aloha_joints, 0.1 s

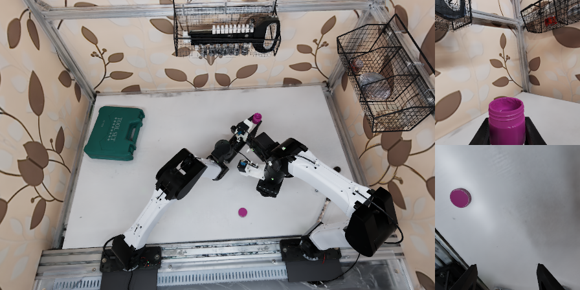R joints 35 80 63 -71 -1 -28, 192 -167 123, 2 5 -100, 89 -45 0, 60. L joints -46 149 87 78 -1 9, 448 -157 148, 66 -69 30, -68 -72 -15, 32. Camera -126 13 964, 50 -2 -86, -5 -100 -1
[-0.811, 2.594, 1.519, 1.361, -0.010, 0.161, 0.34, 0.606, 1.393, 1.098, -1.236, -0.013, -0.489, 0.64]

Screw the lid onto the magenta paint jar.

[-0.789, 2.567, 1.502, 1.375, -0.006, 0.160, 0.00, 0.765, 1.433, 1.048, -1.160, 0.008, -0.435, 0.63]
